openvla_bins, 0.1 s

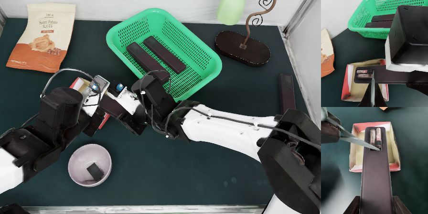R -105 18 713, -66 -1 75, 50 -75 42, 46. L -176 -14 646, 19 -43 88, 81 58 10, 4. Camera 728, 5 -47 -88

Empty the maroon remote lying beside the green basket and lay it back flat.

128 128 128 128 128 128 2 128 128 128 128 128 129 0
